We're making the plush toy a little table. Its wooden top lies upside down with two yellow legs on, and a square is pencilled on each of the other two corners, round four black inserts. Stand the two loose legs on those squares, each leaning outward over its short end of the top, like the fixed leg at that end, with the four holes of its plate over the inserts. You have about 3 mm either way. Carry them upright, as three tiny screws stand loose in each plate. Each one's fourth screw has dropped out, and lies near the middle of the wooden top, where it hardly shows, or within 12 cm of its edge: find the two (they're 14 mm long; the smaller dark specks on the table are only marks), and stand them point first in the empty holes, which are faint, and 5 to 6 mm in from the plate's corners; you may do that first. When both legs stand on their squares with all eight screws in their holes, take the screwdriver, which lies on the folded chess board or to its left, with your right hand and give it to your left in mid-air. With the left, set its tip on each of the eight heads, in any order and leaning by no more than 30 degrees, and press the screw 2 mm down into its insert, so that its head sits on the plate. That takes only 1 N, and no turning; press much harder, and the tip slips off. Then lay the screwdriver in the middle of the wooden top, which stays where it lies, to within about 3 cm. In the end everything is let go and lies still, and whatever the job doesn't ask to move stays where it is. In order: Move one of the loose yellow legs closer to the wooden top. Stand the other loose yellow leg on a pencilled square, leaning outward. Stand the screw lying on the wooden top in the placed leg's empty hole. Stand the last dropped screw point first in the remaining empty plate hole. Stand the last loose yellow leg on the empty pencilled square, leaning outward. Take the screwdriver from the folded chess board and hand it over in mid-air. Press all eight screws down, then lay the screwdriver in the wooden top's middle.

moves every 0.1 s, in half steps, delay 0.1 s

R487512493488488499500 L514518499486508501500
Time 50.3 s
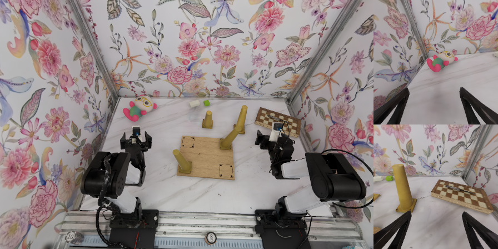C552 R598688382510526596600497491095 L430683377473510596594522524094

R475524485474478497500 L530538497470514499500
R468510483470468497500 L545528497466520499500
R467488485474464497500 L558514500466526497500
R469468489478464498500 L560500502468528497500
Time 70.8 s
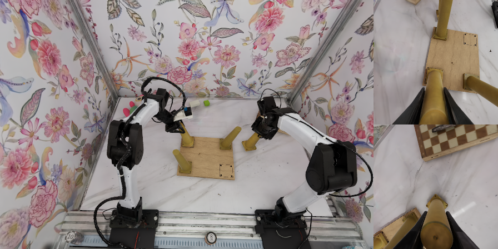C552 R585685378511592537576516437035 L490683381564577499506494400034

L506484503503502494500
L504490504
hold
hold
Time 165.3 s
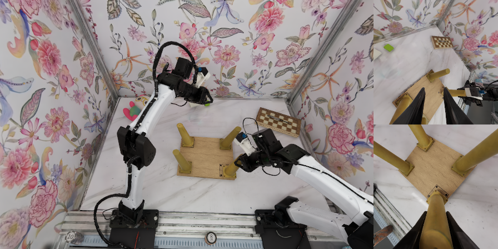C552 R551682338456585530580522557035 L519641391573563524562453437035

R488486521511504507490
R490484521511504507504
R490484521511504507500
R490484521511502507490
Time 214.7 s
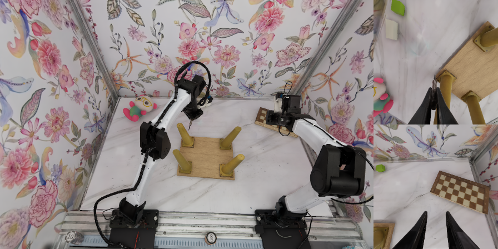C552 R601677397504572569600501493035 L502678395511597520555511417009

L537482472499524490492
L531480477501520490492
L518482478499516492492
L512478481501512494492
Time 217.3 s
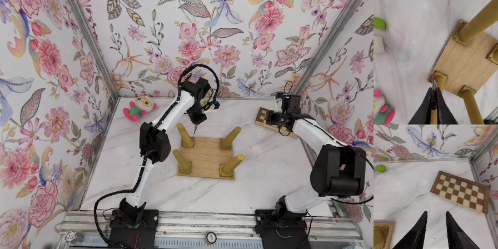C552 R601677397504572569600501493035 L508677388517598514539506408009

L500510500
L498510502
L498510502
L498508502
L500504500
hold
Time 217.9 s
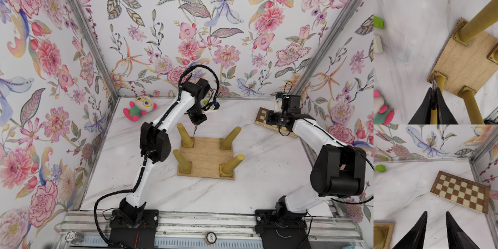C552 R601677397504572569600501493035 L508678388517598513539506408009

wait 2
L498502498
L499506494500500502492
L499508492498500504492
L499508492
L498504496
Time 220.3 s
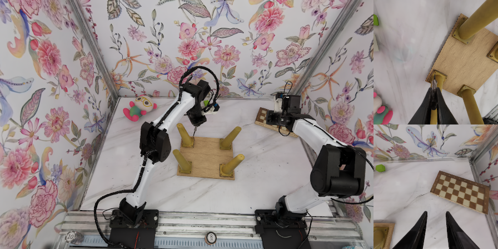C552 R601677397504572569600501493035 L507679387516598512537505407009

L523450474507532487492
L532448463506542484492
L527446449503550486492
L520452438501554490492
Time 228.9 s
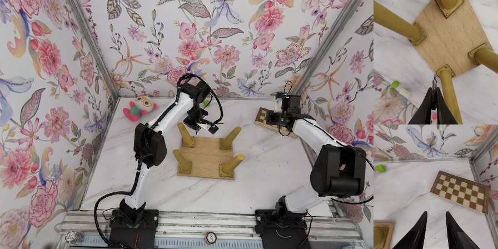C552 R601677397504572569600501493036 L508675379519598505434517427009

L481510510499500508492
L475514506495500510492
L471516505493498511492
L473514505493498511492
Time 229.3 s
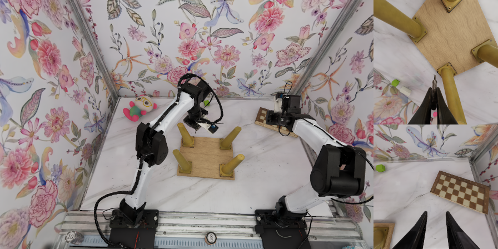C552 R601677397504572569600501493036 L507676381517598506434516427009

L478512500495500510492
L481508494495500506492
L483504492496500504492
L485504492496500504492
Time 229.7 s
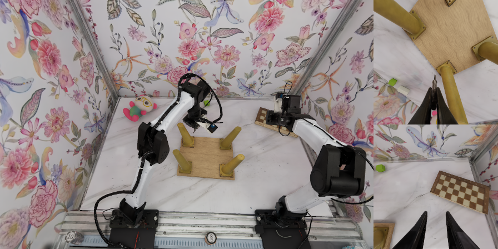C552 R601677397504572569600501493036 L506677382514599506434514426009

L485502492
L485502492
L487502493
L490496495
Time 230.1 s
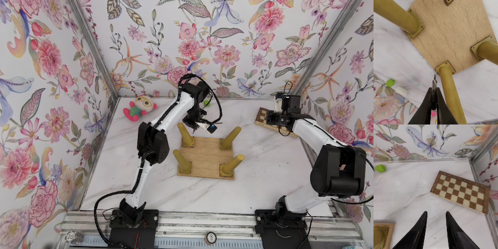C552 R601677397504572569600501493036 L505678382513599504435512425009

L494492495
L498492496
L498492498
L500490498
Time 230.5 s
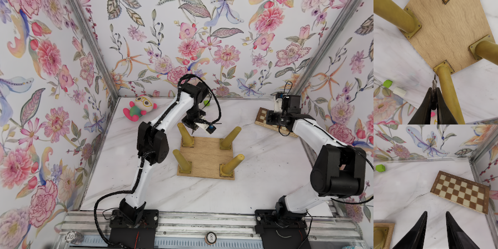C552 R601677397504572569600501493036 L504679381512599503434511425009

L500490500
L500492500
L500494500
hold
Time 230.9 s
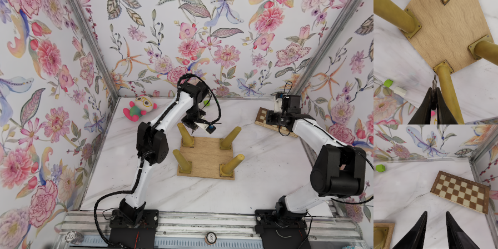C552 R601677397504572569600501493036 L504678381513599504434511426009

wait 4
L502504502498496500492
L502508502498492500492
L502510502496490502492
L502514502496490502492
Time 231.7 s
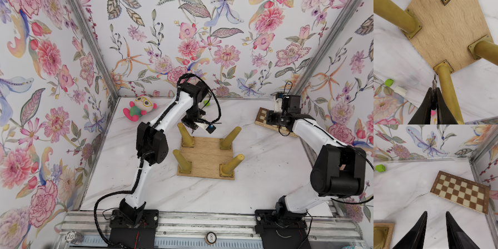C552 R601677397504572569600501493036 L504677381513599504435511425009

L502516502496490502492
L502518504496490502492
L502518504496490502492
L504518504496492502492
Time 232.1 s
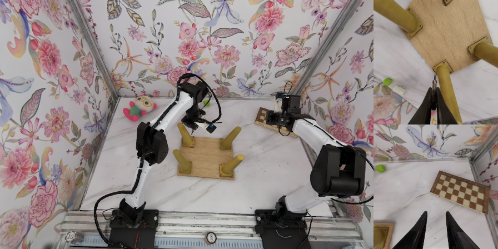C552 R601677397504572569600501493036 L503677381513599504437511423009

L502518504496494502492
L502518504496496502492
L504518504496496502492
L502518504
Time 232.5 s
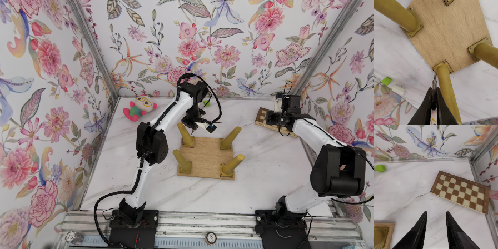C552 R601677397504572569600501493036 L503677381513599504438511422009

L504516502
L502512502
L502504502
hold
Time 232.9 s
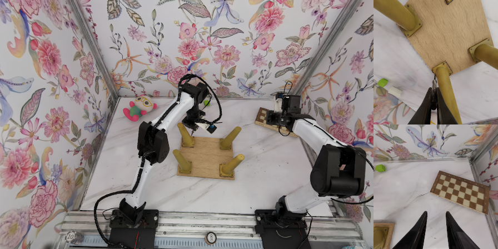C552 R601677397504572569600501493036 L504680381512599502439509421009

hold
hold
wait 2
L500500498498488500492
L500500498496476500492
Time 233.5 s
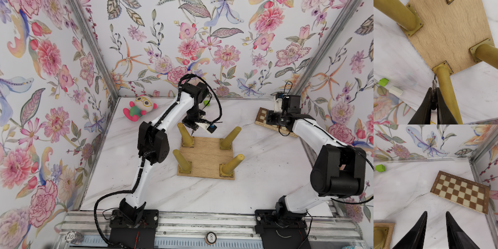C552 R601677397504572569600501493036 L504680381512599502439509421009

L500500498496472500492
L500500498496472500492
L500500498496478500492
L500500498498482500492
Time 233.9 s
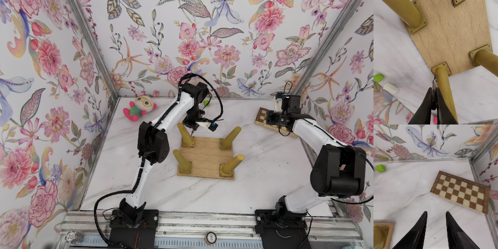C552 R601677397504572569600501493036 L504679381512599502449508414009

L500502498498484500492
L500502498498486500492
L500502498498488500492
L500502498498490500492
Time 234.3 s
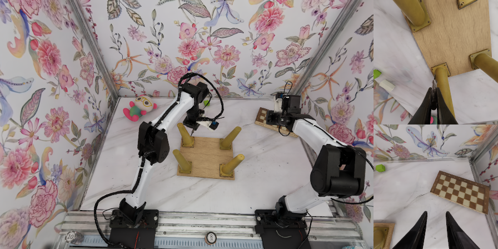C552 R601677397504572569600501493036 L504679381512599503456508411009

L500502498498492500492
hold
hold
L498502496
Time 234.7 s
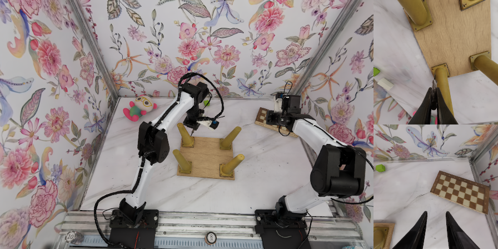C552 R601677397504572569600501493036 L504679381512599503459508409009

L498502496
L498502496
L498502496
L498502496
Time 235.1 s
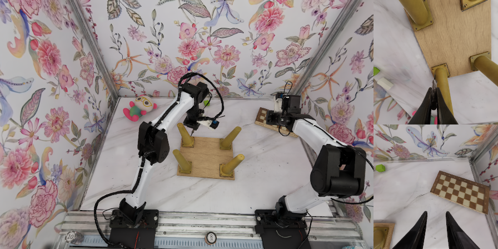C552 R601677397504572569600501493036 L504679381512599503459508409009

L498502496
L498500496
hold
L500496498
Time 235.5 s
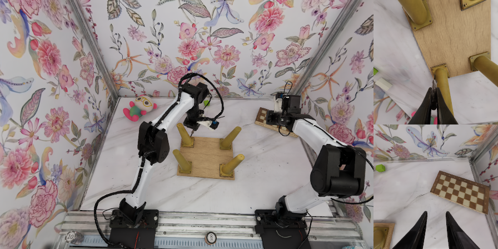C552 R601677397504572569600501493036 L504680381512599502459507409009

L500496498
L500496498
L500496498
L500496498
L500496498
L500496498
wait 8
L506496499502516500492
L512496497506528501492
L512496497504526498492
L518496500506526499492
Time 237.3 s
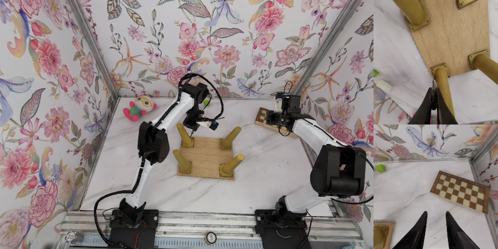C552 R601677397504572569600501493036 L503680380511599501455506411009

L522494500506526499492
L524494500506522497492
L522496504506514497492
L515504508504506498492
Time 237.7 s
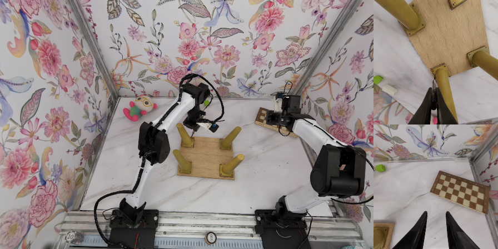C552 R601677397504572569600501493036 L504679379511599501447507416009

L513506509
L513506509
L513508509
L513510509
L513510509
L513510509
L513508509
L513508509
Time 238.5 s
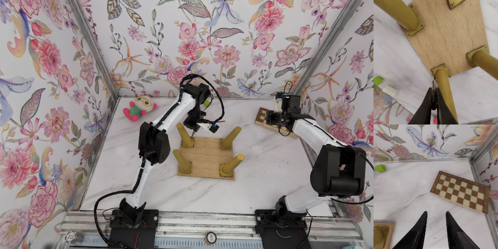C552 R601677397504572569600501493036 L505680379511599501446507416009

L511508509
L507508507
L504506504
L502508502
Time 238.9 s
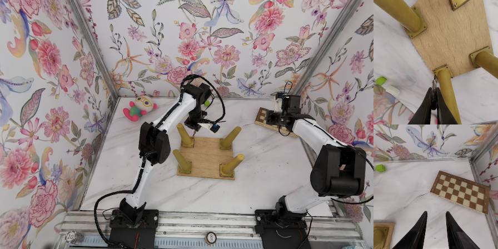C552 R601677397504572569600501493036 L506680380512599503445509417009

L500508502
L500506500
L498506500
L498506500
L498506500
L498506500
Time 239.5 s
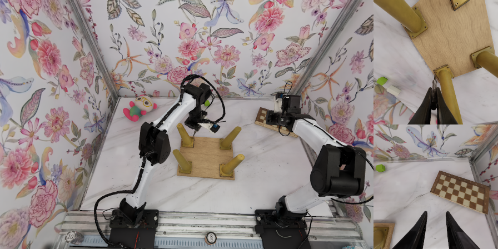C552 R601677397504572569600501493036 L506680381512599503445509417009

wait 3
L498498500
L498496500
hold
L498498500
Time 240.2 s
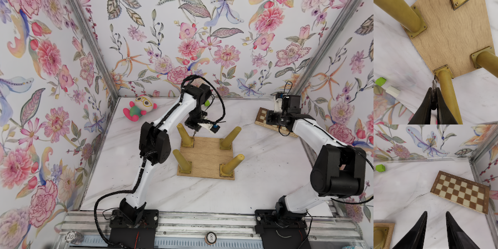C552 R601677397504572569600501493036 L506681380512599502445509417009

hold
L500498502
L500500502500500500492
hold
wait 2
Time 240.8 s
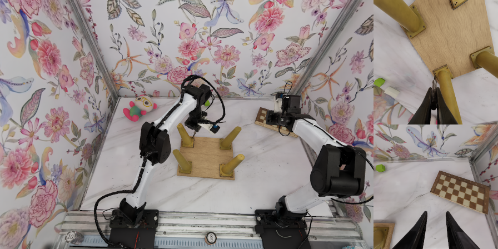C552 R601677397504572569600501493036 L506681380512599502445508417009

hold
hold
hold
hold
hold
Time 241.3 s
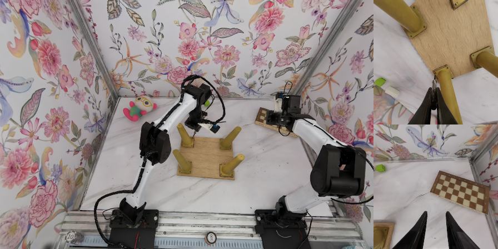C552 R601677397504572569600501493036 L506681380512599502445508417009

hold
L500504500498498502492
L500506500
L500508500
L498510498
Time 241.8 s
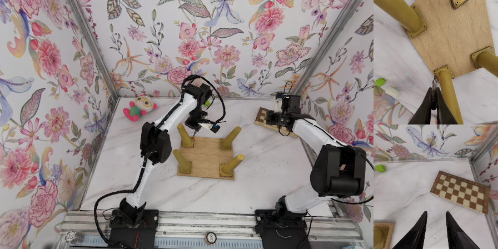C552 R601677397504572569600501493036 L506681381512599502445508417009

L498510498498498502492
L498512498
L498514498
L498516498496498504492
L498518498
L498520500496500504492
L498516498
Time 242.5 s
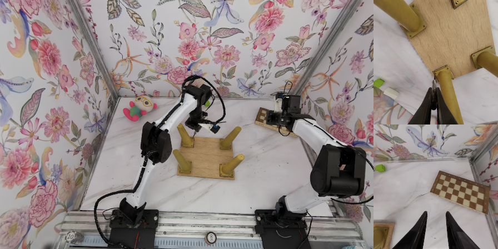C552 R601677397504572569600501493036 L507682381511599501445507417009

L498516498
L496516498
L496516498
L496516498
L498516496
L500500500500500500492
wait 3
L500486500502500498492
L500472498506500497492
L500464498509500495492
L498458498509500493492
L502454498509500491492
L504452498511502489492
L514446485508506483492
L523438474504510476492
L517438451496510476492
L509438431489508475492
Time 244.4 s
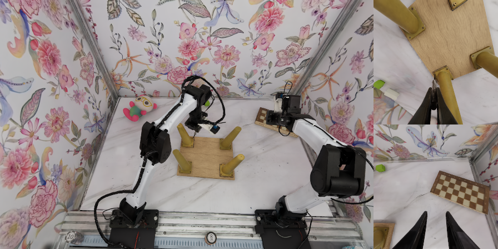C552 R601677397504572569600501493036 L507682379513599500443507418009

L490442425488508483492
L475444429489506489492
L463452448496506498492
L456462461502506502492
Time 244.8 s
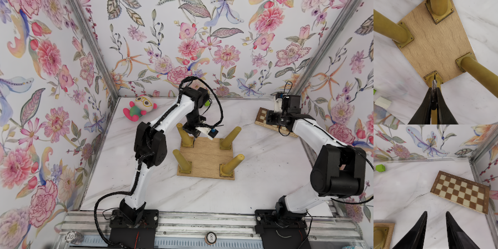C552 R601677397504572569600501493036 L504680370515598490441501419009

L458466474508506503492
L457466490514506503492
L461462504520506502492
L467462513524506500492
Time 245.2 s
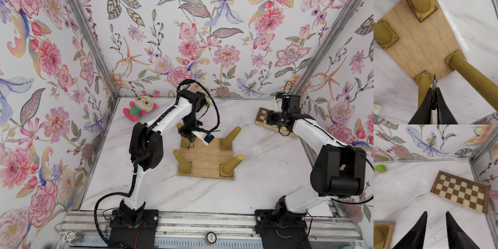C552 R601677397504572569600501493036 L499681365509599487438495422009

L471464513524506500492
L474464513522506498492
L481462512521504496492
L480464514521502494492
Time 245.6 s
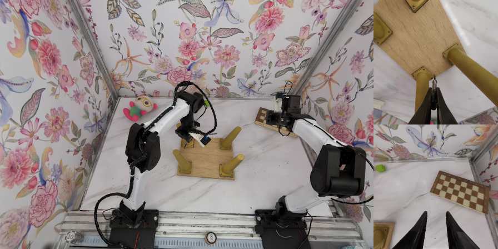C552 R601677397504572569600501493036 L495682365505599491435497424009

L480464516521504490492
L482464514519502490492
L488460515519502490492
L495460512517500492492
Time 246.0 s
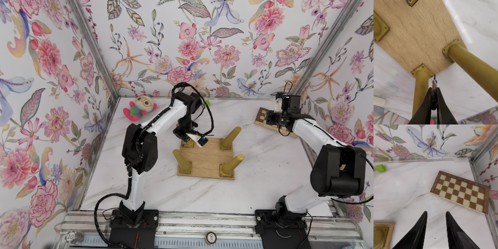C552 R601677397504572569600501493036 L493682366506600494434499425009

L497460508515500491492
L495460506513500491492
L495460506513500493492
L496464504511500493492
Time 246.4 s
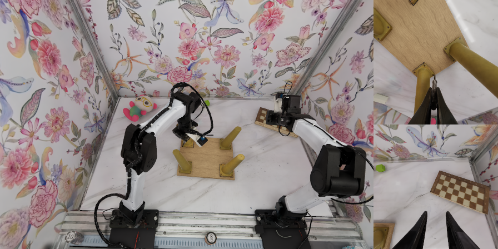C552 R601677397504572569600501493036 L493681367507600497433502425009

L498476504507500495492
L498490504
hold
L502504500
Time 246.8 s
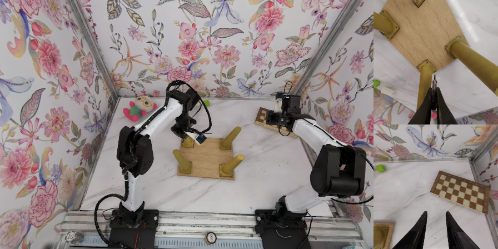C552 R601677397504572569600501493036 L492677367509600501434507426009

L504504500
L504504500
L504504500
L502504500
L504504500
L502504500
L502504500
L502504500
L502504500
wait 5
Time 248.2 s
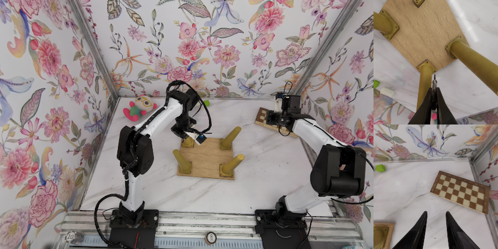C552 R601677397504572569600501493036 L492677367510600500434507426009

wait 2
L504502504
L505506509
L507508511
L507508511
L505506511
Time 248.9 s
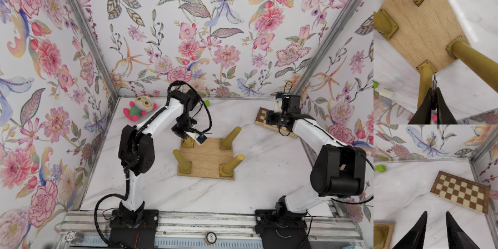C552 R601677397504572569600501493036 L493679368509600499433506426009

L505504509
L505500509
L505500507
L505498507
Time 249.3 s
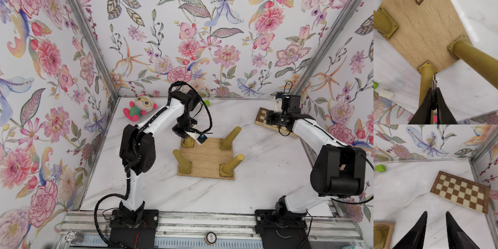C552 R601677397504572569600501493036 L493680369509600500433506426009

L506498505
L506496505
L506498505
L506498503
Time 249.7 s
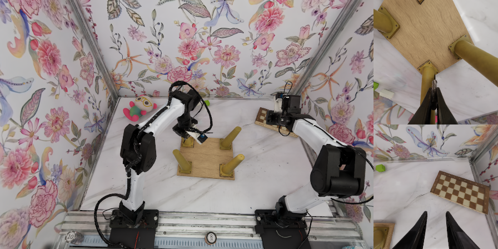C552 R601677397504572569600501493036 L494680370510600500433506426009

L504498500
L504496500
L504496500
L504496500
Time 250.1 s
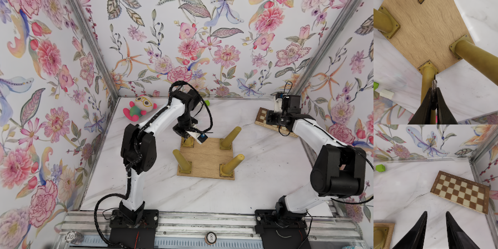C552 R601677397504572569600501493036 L494680370510600500433506426009

hold
hold
hold
hold
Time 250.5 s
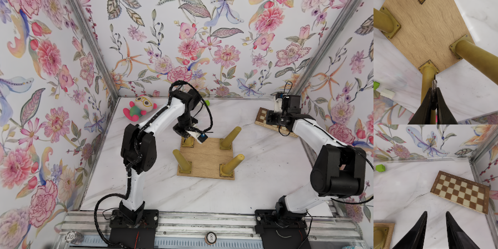C552 R601677397504572569600501493036 L494680370510600500434507426009

L498500498502498502492
L494500497
L492500495
L491500493
L491502493500498504492
L491504493
L490504495
L492504495
L492506495
L492508495498498504492
L490508495
L491508493
L493508493
L493508493
L493508493
L492508495
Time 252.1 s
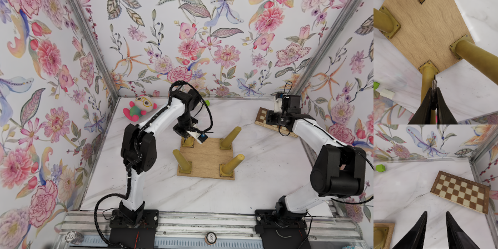C552 R601677397504572569600501493036 L494680370510600500434506425009

L492506495
L494502497
L496502498
hold
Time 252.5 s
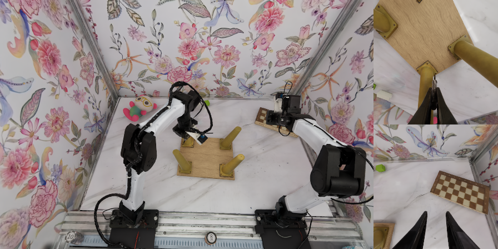C552 R601677397504572569600501493036 L493681370509600499434505425009

hold
hold
hold
hold
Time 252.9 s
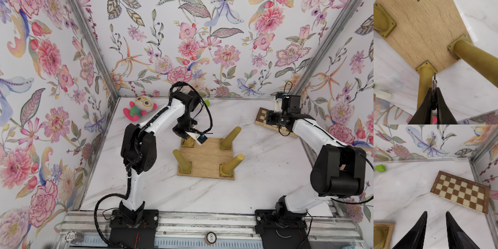C552 R601677397504572569600501493036 L493682370508600499434504425009

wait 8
L500500500
L498502500
L500502500500500502492
L500502500
L500502502
L500504502500500502492
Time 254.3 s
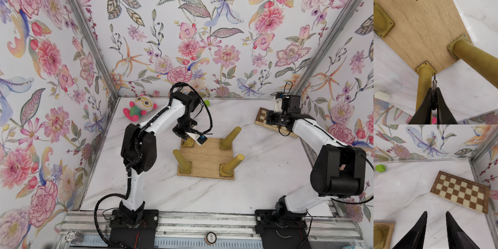C552 R601677397504572569600501493036 L493682369507600498434504425009

L500508502
L500510502498500502492
L500512502
L502514502
L502516502496500504492
L502518500
L502516502
L500516502
L500516502
L500516502
L500516502
L500500500500500500492
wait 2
